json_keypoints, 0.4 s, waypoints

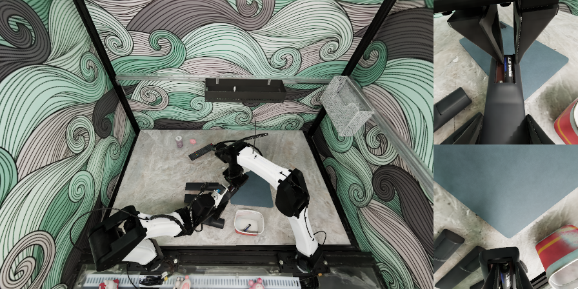R 292 -35 109, -10 -9 -99, -68 -72 13, 19. L 233 27 90, 63 -59 -50, -68 -73 0, 44. Camera -119 64 901, 64 -1 -77, 1 -100 2
{"right": {"points": [304.1, -24.5, 228.3, 305.2, -20.9, 106.9, 278.7, -48.8, 112.0]}, "left": {"points": [157.5, 97.6, 151.0, 211.4, 3.5, 90.4, 255.1, 50.5, 90.5]}}

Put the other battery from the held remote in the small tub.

{"right": {"points": [306.1, -23.8, 227.7, 305.7, -21.8, 106.5, 282.3, -46.1, 111.0]}, "left": {"points": [157.1, 96.9, 151.5, 225.9, 18.8, 91.0, 239.6, 33.4, 91.0]}}
